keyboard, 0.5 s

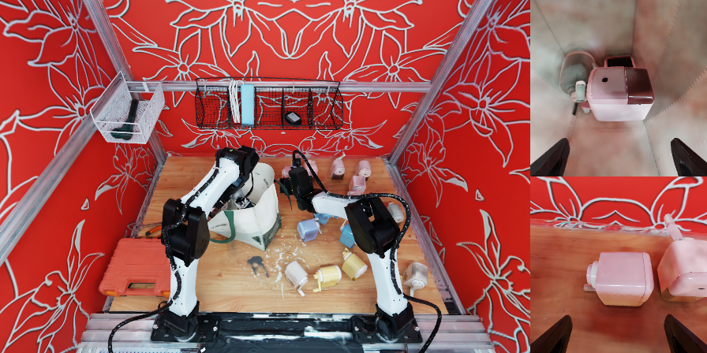R 124 803 676, -9 52 85, 99 0 11, 83. L -160 712 522, -47 86 18, -52 -11 -84, 91. Camera 880, 0 76 65, 100 0 0

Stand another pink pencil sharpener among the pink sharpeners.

R> x1 L> a19 f41 w6 i2 q1 l1
